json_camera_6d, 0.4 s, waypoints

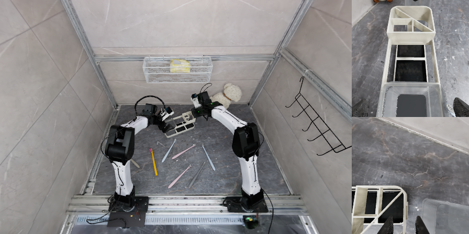R 132 -32 987, -26 7 96, 91 -32 27, 27. L -40 37 967, 74 13 66, 41 70 -59, 94. Camera 877, -1 -65 -76
{"right": {"position": [0.132, -0.032, 0.987], "rotation": [-0.323, -0.946, -0.018, 0.910, -0.315, 0.268], "gripper": 0.027}, "left": {"position": [-0.040, 0.037, 0.967], "rotation": [0.537, -0.707, -0.459, 0.411, 0.695, -0.590], "gripper": 0.094}}

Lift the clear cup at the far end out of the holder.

{"right": {"position": [0.132, -0.016, 1.009], "rotation": [-0.333, -0.943, 0.012, 0.910, -0.318, 0.265], "gripper": 0.027}, "left": {"position": [-0.039, 0.037, 0.967], "rotation": [0.536, -0.705, -0.465, 0.407, 0.698, -0.590], "gripper": 0.095}}
